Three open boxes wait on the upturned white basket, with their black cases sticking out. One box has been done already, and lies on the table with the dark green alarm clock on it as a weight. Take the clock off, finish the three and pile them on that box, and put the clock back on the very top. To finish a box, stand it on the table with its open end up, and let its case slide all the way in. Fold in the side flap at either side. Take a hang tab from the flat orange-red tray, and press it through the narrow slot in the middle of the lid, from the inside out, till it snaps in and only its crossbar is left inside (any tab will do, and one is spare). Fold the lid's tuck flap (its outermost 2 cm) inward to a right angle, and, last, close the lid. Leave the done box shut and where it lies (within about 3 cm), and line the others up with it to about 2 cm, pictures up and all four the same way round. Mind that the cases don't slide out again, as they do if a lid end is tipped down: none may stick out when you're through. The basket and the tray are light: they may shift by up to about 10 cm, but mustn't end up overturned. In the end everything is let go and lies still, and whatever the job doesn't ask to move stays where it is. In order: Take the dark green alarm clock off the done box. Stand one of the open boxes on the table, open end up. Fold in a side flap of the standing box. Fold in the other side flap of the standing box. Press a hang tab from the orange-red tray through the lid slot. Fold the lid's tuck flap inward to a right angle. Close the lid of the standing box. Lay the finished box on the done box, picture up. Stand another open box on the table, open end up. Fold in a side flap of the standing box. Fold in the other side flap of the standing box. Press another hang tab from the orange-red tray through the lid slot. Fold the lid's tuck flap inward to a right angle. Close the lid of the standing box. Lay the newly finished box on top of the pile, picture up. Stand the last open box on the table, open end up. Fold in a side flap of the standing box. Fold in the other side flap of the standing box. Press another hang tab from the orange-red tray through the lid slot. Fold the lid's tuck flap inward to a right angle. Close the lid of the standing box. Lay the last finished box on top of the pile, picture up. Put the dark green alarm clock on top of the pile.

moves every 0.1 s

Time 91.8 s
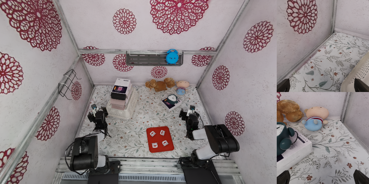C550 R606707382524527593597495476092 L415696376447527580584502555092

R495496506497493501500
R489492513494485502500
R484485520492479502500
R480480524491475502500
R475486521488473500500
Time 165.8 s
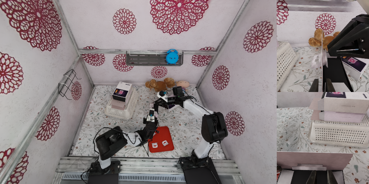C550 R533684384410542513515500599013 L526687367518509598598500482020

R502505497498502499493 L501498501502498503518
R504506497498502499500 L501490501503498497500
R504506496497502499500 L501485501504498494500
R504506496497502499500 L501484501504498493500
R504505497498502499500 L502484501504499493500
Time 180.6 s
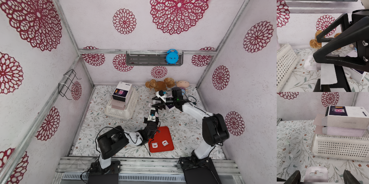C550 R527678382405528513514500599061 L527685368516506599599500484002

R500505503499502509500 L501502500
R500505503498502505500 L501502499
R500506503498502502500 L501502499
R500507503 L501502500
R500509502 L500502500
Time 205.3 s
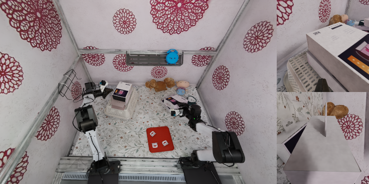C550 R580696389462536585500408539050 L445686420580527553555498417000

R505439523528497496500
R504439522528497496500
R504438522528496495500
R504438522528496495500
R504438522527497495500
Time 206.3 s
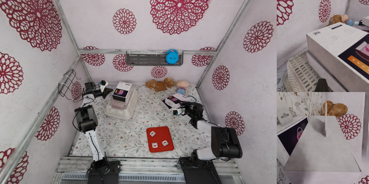C550 R584696392460534585496407535050 L445686420580527553555498417000

R499441516525499497500
R499444515524499497500
R499452511521499498500
R499462507517500498500
R499470504514500499500
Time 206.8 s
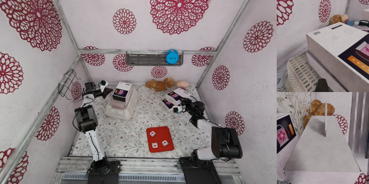C550 R584687396460524588493403523050 L445686420580527553555498417000

R500477503511500499500
R501483503508501500500
R501490502505501500500
R500495501
R501498500
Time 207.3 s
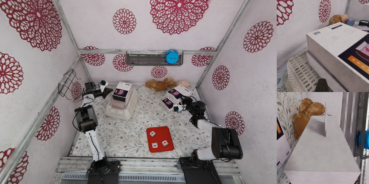C550 R584681396460516590493401514050 L445686420580527553555498417000

hold
R501503500
R501503500
R501504500
R501504500
R500504499
R500503499
R500503499
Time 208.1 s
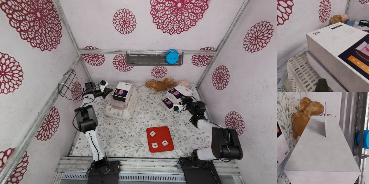C550 R584681397460515591493401513050 L445686420580527553555498417000

R500504499
R500503499
R499516498
R498530496
R497542496
R497548497
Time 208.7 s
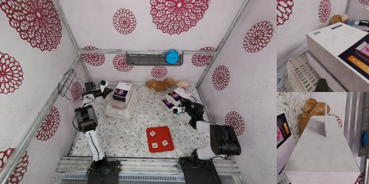C550 R584690395460518590493402517050 L445686420580527553555498417000

R498542499
R499534501504499500500
R499521502506499500500
R499513501506499500500
R499507500506500500500
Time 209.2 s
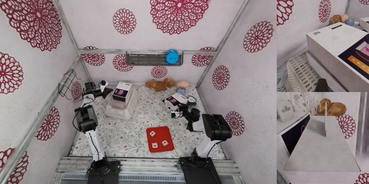C550 R584705395461519590493402518050 L445686420580527553555498417000

R499508500505500500500
R499514499
R499518499
R499513498
R499507498
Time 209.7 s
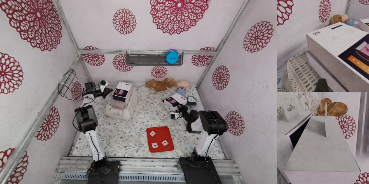C550 R584708395461517590493401516050 L445686420580527553555498417000

R498503498501499500519
R499503498501499500519
R499507498499499500513
R499510497
R499512497496500500500
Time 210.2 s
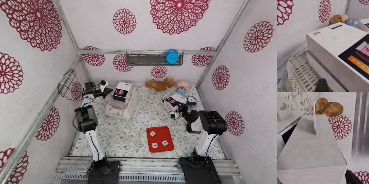C550 R584706396461513591493401512068 L445686420580527553555498417000

R499511497496500500500
R506509488497500500500
R512506478
R517503471
R520496470
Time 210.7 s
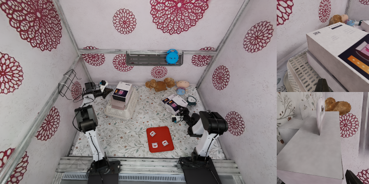C550 R587712388462519590495402519068 L445686420580527553555498417000

R516484487504497499500
R511478503505496498500
R509479515504496498500
R510482520502497498500
R504489520
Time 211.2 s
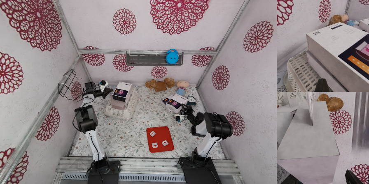C550 R592706390461514591494401513068 L445686420580527553555498417000

R497495518
R491498518
R489499519
R490502519
R493505517497501500500
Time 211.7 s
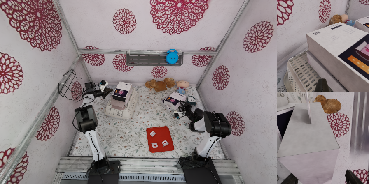C550 R589703396458513590493401512068 L445686420580527553555498417000

R496505515497502500500
R499504511497502500500
R499502510497502500500
R499502511497502500500
R497502512
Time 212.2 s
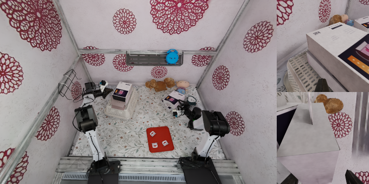C550 R587704399459515590492401513068 L445686420580527553555498417000

R497502513
R498503511
R500503508
R501502506
R501502505
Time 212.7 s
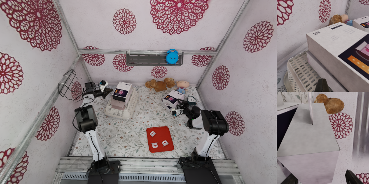C550 R586704401460515590492401513068 L445686420580527553555498417000

R501502505
R501501505
R501501504
R500501502
hold
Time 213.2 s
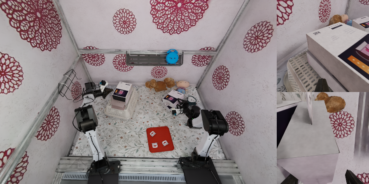C550 R587705403460517590493401515068 L445686420580527553555498417000

hold
hold
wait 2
R507499495
R513499491
R508499482
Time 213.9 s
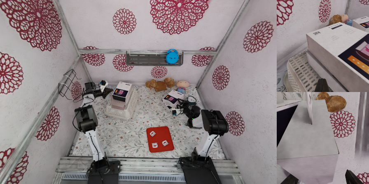C550 R588706402461517590493402516068 L445686420580527553555498417000

R500499474
R488496479502498500500
R484488490505498500500
R482489498505498500500
R485493499
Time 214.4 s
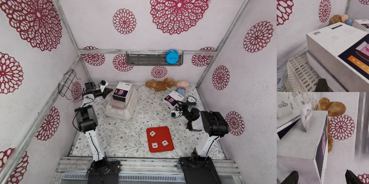C550 R584706398459517590493401516068 L445686420580527553555498417000

R489495500
R494497500
R495497501
R496497501
R494498502
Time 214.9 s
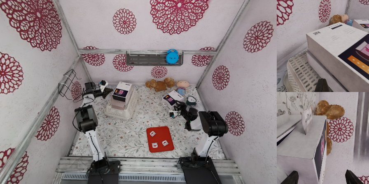C550 R580705398459516590493401515068 L445686420580527553555498417000

R492498502
R494499502
R497500501
hold
hold
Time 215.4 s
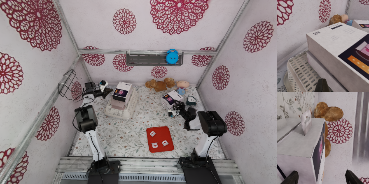C550 R578704399459516590493401514068 L445686420580527553555498417000

hold
hold
hold
hold
hold
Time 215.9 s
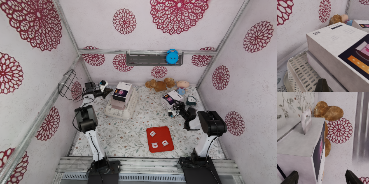C550 R578705399460515590493401514068 L445686420580527553555498417000

R508495487
R515489476
R516487473
R512480475
R505481476
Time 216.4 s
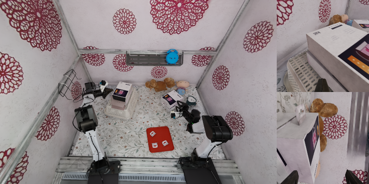C550 R582699392461513591494401511068 L445686420580527553555498417000

R502486473497498499500
R502488473496498499500
R488493483495495499500
R473499493495492500500
R461503500494490500500
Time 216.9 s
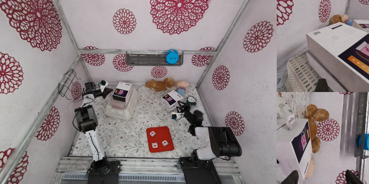C550 R578691386457512589493401510068 L445686420580527553555498417000

R469502502496493500500
R472496506498495500500
R472496507498495500500
R463493509498493501500
R473495507498495501500
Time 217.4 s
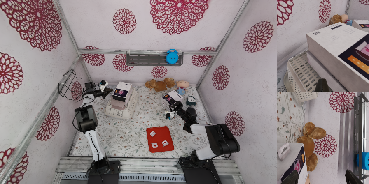C550 R563688388446511584493401508068 L445686420580527553555498417000

R474495507498496501500
R472495507498496500500
R462493508498493500500
R473494507498495500500
R474496507498495500506
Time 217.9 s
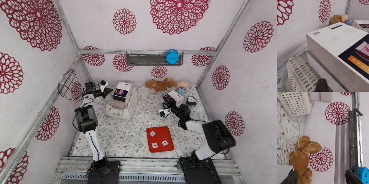C550 R550684391439509579493400506069 L445686420580527553555498417000

R472496507497495500506
R462494508498493500500
R472495506498495500500
R473495507498495500500
R471496508498495500500
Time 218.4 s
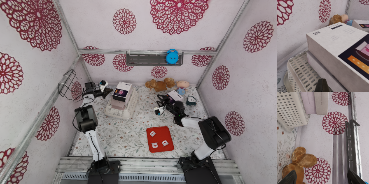C550 R537680394432507573494400505073 L445686420580527553555498417000

R462493509498493500500
R471495506498494500500
R472495506498494500500
R470496507498494500500
R460494508498492500500
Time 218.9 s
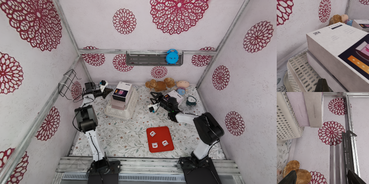C550 R523676397426505567496400502073 L445686420580527553555498417000

R470496504497493500500
R471496504497493500500
R469496505497492500500
R460494507498491500500
R468497502497492499500
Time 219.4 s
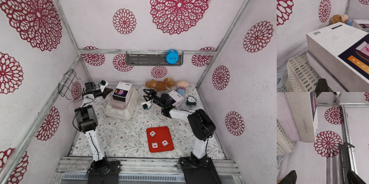C550 R510672401421502561498400501073 L445686420580527553555498417000

R468497501497491499506
R469497503497491499506
R465496506498491499500
R471500502497492499500
R476502500497493498500
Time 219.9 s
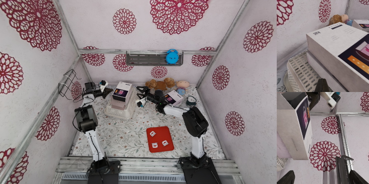C550 R497668403416500554499400500078 L445686420580527553555498417000

R480502500497494498500
R481501502497494498500
R484502501497494498500
R486503500497495498500
R488505499497496498500
